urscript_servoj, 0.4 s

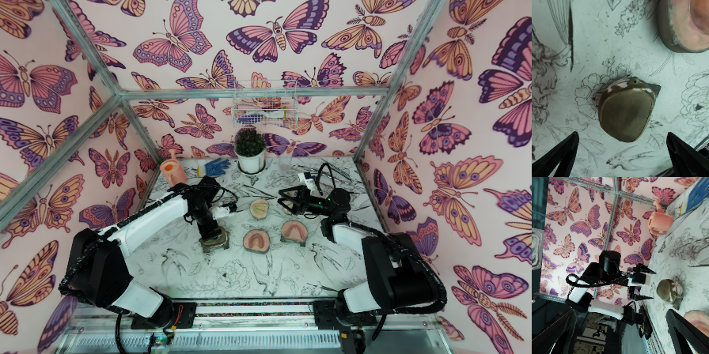R joints 8 89 34 64 -67 85, 317 -102 241, 25 97 6, 25 0 -97, 95. L joints -26 94 72 -63 2 40, 273 165 102, 4 -7 -100, -90 -43 -1, 95. Camera -49 -48 798, 64 0 -77, -1 -100 -1
servoj([0.1468, 1.5515, 0.6018, 1.1173, -1.1726, 1.4807]) # right
rq_move(0) # right
servoj([-0.4458, 1.6482, 1.2559, -1.1074, 0.0314, 0.6901]) # left
rq_move(2) # left

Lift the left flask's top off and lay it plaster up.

servoj([-0.4094, 1.6293, 1.1766, -1.0543, 0.0475, 0.8680]) # left
rq_move(0) # left
